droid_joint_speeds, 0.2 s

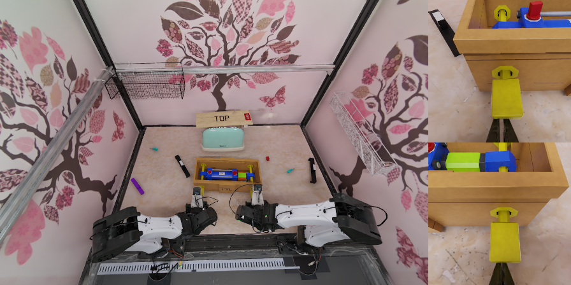R joints 73 80 33 -29 47 70, 184 -120 60, 75 -5 -66, -6 -100 0, 2. L joints -69 72 15 1 -52 -48, 203 145 52, 86 -5 -50, -6 -100 -1, 3. Camera -128 71 888, 64 -1 -77, -2 -100 -1

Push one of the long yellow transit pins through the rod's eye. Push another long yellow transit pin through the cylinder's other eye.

[-0.11, -0.02, -0.03, 0.15, -0.03, -0.15, 0.99, 0.12, 0.03, -0.03, 0.21, 0.06, 0.13, 0.98]
